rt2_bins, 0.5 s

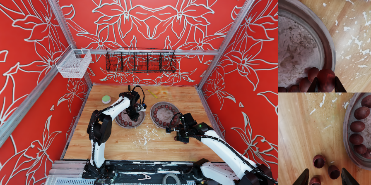R 206 -200 91, 25 21 -94, 96 -14 22, 48. L 324 90 86, -8 -22 -97, -84 -51 19, 27. Camera -92 60 861, 66 0 -75, 1 -100 1

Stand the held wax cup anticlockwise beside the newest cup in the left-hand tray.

0 129 123 112 109 137 139 131 129 130 118 149 113 121 193
